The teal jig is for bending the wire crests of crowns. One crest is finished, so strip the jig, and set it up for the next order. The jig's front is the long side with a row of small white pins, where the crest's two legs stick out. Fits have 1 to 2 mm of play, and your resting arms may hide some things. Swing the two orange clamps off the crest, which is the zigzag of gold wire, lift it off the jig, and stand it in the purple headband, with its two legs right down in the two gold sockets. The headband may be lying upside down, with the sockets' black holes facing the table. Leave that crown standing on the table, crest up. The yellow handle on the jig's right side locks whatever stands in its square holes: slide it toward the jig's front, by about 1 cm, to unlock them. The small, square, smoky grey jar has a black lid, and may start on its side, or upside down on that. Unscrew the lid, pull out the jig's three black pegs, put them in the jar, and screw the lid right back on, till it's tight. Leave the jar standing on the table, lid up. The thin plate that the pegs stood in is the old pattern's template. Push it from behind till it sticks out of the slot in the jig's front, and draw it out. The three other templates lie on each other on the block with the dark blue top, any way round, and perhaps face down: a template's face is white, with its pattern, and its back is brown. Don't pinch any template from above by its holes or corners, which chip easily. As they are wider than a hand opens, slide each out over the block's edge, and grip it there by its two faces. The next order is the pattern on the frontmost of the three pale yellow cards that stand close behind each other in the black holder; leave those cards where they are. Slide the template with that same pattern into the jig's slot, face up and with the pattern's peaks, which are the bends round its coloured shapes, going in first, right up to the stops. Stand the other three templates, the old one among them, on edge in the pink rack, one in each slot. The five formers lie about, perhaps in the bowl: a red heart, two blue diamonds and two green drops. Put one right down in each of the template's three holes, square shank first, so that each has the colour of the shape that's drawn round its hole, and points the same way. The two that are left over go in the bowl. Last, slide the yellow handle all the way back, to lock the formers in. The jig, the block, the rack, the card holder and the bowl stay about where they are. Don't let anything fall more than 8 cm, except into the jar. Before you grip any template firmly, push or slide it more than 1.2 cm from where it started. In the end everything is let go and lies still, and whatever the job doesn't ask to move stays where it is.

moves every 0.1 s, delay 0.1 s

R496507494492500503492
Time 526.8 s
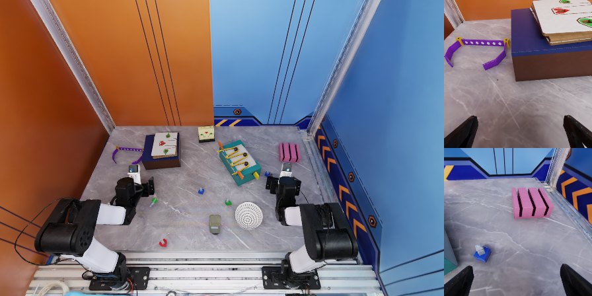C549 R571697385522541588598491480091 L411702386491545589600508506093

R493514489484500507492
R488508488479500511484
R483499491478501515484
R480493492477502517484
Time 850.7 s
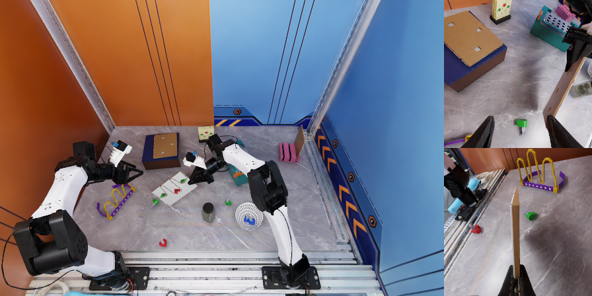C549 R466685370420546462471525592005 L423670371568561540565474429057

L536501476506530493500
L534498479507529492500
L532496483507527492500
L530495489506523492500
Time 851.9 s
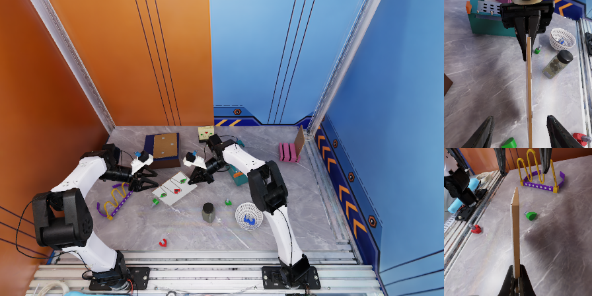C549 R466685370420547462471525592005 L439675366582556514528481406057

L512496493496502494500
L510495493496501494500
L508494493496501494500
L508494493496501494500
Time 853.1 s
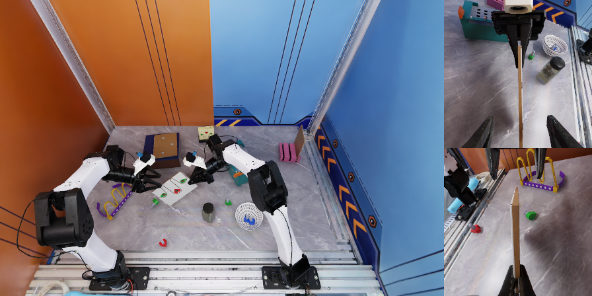C549 R466685370420547462471525592005 L442674364585551511526476407057

hold
L499501502
L499501502
L499501502
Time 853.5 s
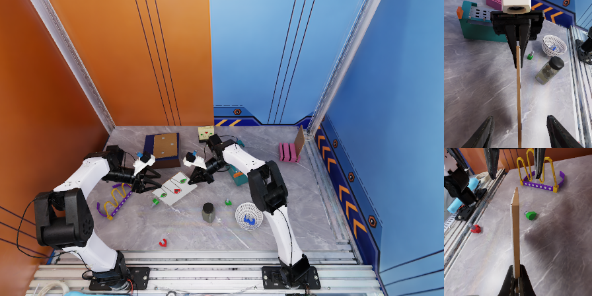C549 R466685370420547462471525592005 L442674364585551510525476406057

L499501502
L499501502
hold
hold
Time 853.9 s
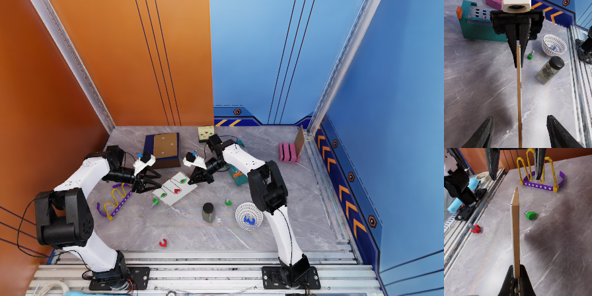C549 R466685370420547462471525592005 L442675364585551510525476406057

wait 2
L505502506501498501500
L510505509502497500500
L510506508502497500500
L510508502
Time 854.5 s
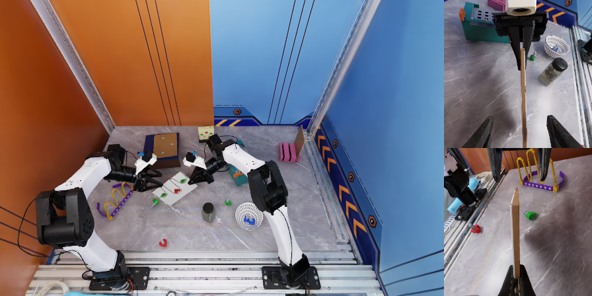C549 R466685370420547462471525592005 L444676366585551512526478406057

L509507498499498501500
L509506495
L509504495
L507503495
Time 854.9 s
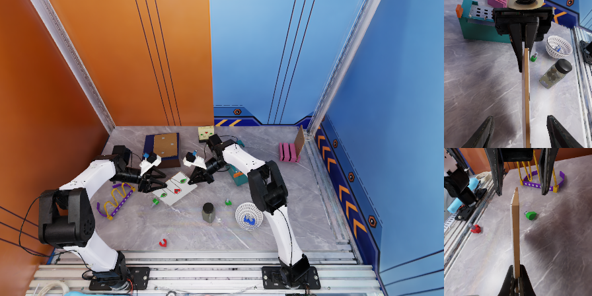C549 R466685370420547462471525592005 L447678366586551511526476407057

L505502497
L505502496501499501500
L506503496500500502500
L505503495
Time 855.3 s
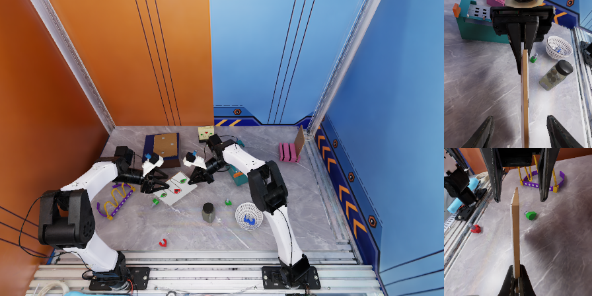C549 R466685370420547462471525592005 L449679366586550511526476407057

L503502495
L500502496
L499502496
L500502496
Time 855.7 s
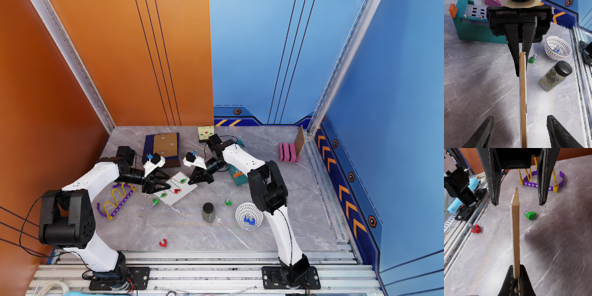C549 R466685370420547462471525592005 L450679366586550510525476406057

L500502496
L499501497
hold
hold
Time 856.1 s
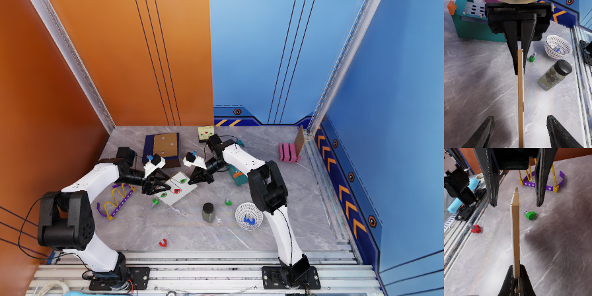C549 R466685370420547462471525592005 L450679365585551511527476407057

hold
L500501499500500500492
L500500499500500500492
L500500500500500499484
